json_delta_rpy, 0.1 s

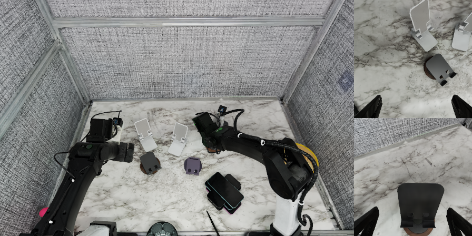R 442 -123 136, 75 -30 -59, -41 -91 -6, 92. L 291 276 198, 55 -10 -83, -17 -98 0, 91. Camera -140 57 896, 64 0 -77, -1 -100 -1

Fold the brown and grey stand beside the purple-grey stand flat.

{"right": {"position": {"x": 1.0, "y": -1.2, "z": -2.4}}, "left": {"grip": 1.00}}
